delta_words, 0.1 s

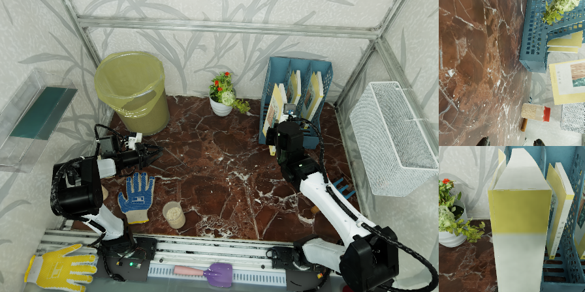R 208 661 516, 7 32 94, 100 2 -8, 17. L -236 830 502, 85 28 43, 26 -96 11, 28. Camera 938, 0 84 54, 100 0 0

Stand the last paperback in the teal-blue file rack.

R right 6 up 41 near 6 tipaway 8 cw 1 tipright 1 close 17 L tipaway 0 open 1
